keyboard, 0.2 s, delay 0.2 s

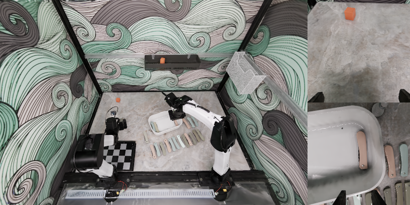R 150 744 488, 7 96 28, 98 -12 18, 32. L -278 813 502, -10 52 85, 99 -2 12, 93. Camera 876, -1 76 64, 100 1 0

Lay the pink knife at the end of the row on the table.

R> a4 w2
